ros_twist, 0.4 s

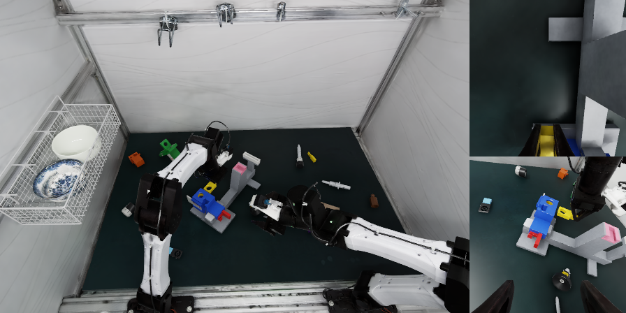R 233 -5 172, 46 71 -53, 89 -36 27, 69. L 420 138 87, 17 -13 -98, -62 -79 0, 15. Camera -129 82 875, 64 -2 -77, -4 -100 -1

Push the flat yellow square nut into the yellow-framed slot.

right_twist: {linear: {x: 0.000, y: 0.000, z: 0.000}, angular: {x: 0.00, y: 0.00, z: 0.00}}
right_gripper: {position: 0.069}
left_twist: {linear: {x: -0.017, y: 0.013, z: -0.001}, angular: {x: 0.00, y: 0.02, z: 0.01}}
left_gripper: {position: 0.000}
